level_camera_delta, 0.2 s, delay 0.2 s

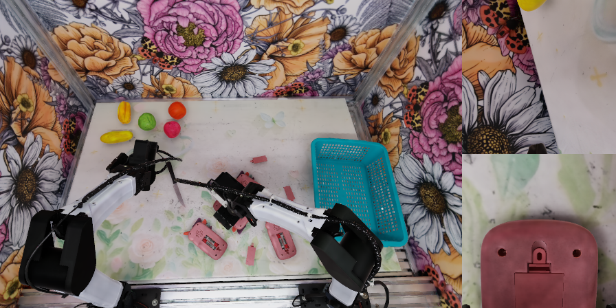R 6 821 232, -19 97 16, 65 0 76, 85. L -374 733 349, -77 50 40, 43 86 -26, 0. Camera 843, 1 88 48, 100 -1 0

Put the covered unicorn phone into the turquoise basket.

R499500501501500501501 L500500500
